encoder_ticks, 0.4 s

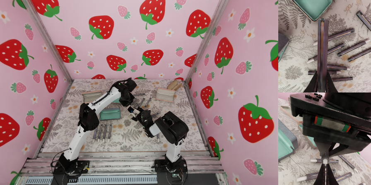R joints 35 104 28 66 0 -31, 365 -61 107, 82 54 -17, 55 -67 50, 5. L joints -41 140 139 -74 -1 -78, 403 -33 106, 21 -15 -97, 59 -77 25, 15. Camera -148 -78 893, 65 -3 -76, -2 -100 3
2443,3234,2366,2801,2050,1698,5,1583,3637,3626,1208,2032,1158,15

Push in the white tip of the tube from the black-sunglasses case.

2444,3173,2306,2785,2051,1696,28,1571,3643,3636,1192,2058,1160,0
